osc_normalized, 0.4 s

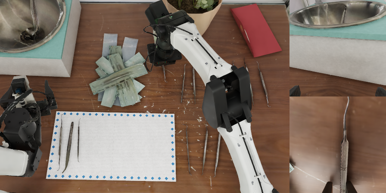R 484 -72 14, 11 6 -99, 17 -99 -4, 18. L 354 327 97, 95 22 -21, 20 -97 -10, 92. Camera -2 -1 850, 40 -1 -92, -1 -100 1

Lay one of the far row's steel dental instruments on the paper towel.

[0.004, 0.001, 0.005, 0.005, 0.002, -0.006, 1.00, 0.000, 0.000, 0.000, 0.000, 0.000, 0.000, -1.00]
